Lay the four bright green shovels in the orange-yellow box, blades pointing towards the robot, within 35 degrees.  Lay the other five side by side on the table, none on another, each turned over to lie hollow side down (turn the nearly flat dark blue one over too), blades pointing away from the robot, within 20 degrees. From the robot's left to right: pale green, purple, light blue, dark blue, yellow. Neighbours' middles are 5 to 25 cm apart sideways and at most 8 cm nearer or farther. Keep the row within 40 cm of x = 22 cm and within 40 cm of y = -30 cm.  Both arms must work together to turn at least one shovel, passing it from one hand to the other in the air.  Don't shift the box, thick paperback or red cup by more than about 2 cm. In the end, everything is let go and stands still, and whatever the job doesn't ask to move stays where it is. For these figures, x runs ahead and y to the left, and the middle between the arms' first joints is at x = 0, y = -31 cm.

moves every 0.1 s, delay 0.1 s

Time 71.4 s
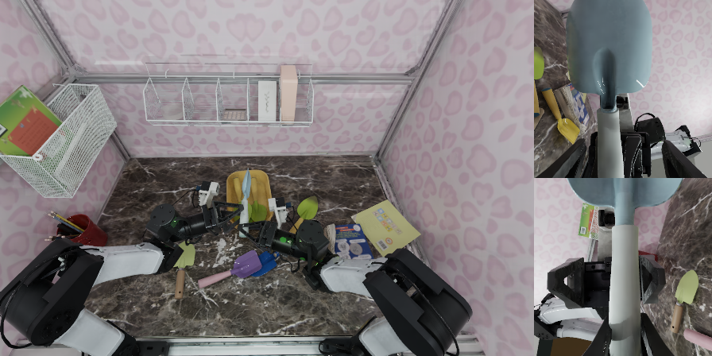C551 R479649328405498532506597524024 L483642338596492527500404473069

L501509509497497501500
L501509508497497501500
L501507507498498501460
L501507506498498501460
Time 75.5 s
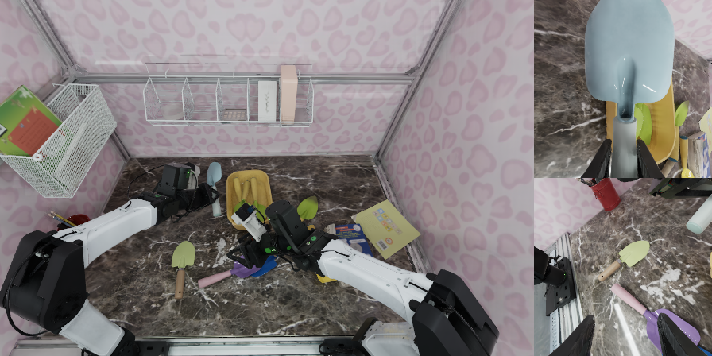C551 R475660317418557511537538585058 L454670371539573556586449507021

R496535480521455463500 L458547516476512546490
R498533480519453465500 L469542521482510535490
R501532479516451467500 L477546505486507523490
R503531477513449468500 L481549492487504515490
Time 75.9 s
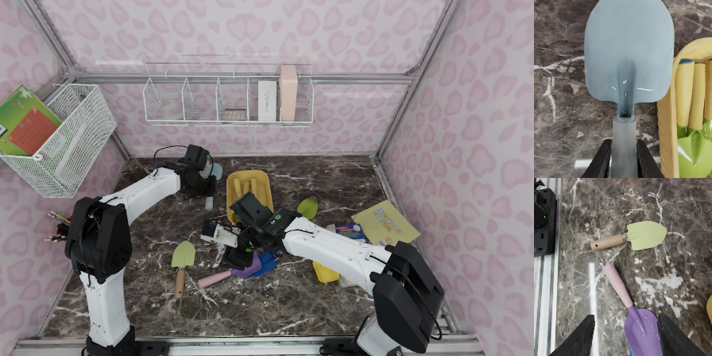C551 R467666315438579497505508600058 L446683384509591541599488503021

R501527480510453472500 L484542482489502510490
R498524483507457476500 L487535484491501507490
R501519486503468482500 L489531485493500505490
R503516488501477486500 L491529488494500504490
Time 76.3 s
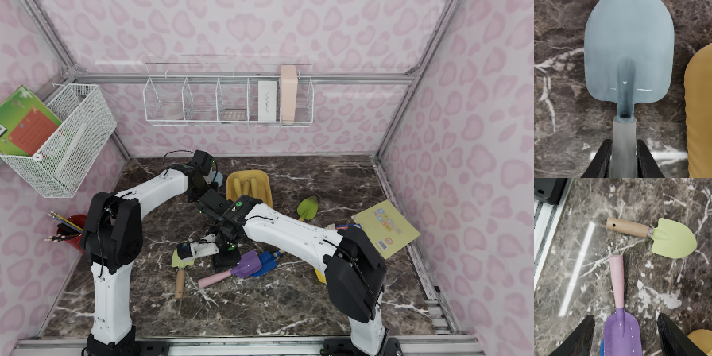C551 R459670314461591487460496591058 L444692383503594535600497500021

R510513488498486489500 L491527487494499503490
R512511489497492491500 L491526488494499503490
R512511489497495493500 L491522488494499503490
R511510490497497493500 L492518488494499503490
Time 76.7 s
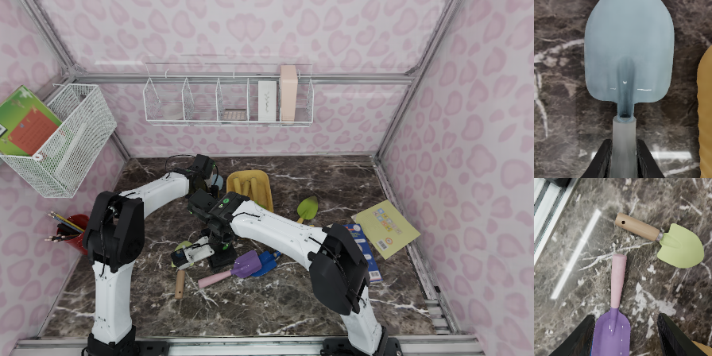C551 R459671313466593486451496587058 L443696382502594534600497500021

R509510491496498494500 L492515489495499503490
R509510491496498494500 L491515488494499503490
R507509492497498495500 L491515488494499503490
R505507494497499497500 L491515488494499503490
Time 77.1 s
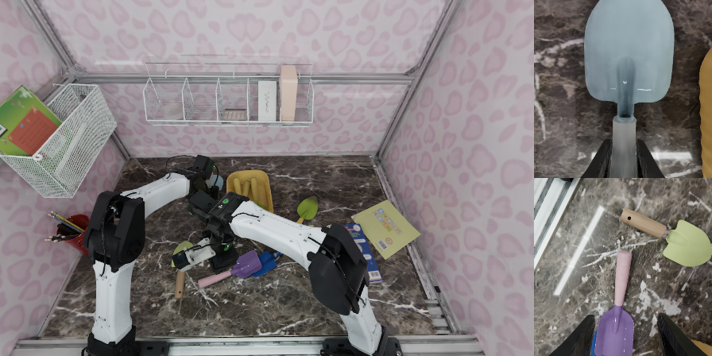C551 R460672312469594484450498586058 L443697382502594534600497500021

R503504496 L492514488494499503529
R502502498 L494510490496499502529
R501502499 L497505493497500501524
R501502499 L499502496
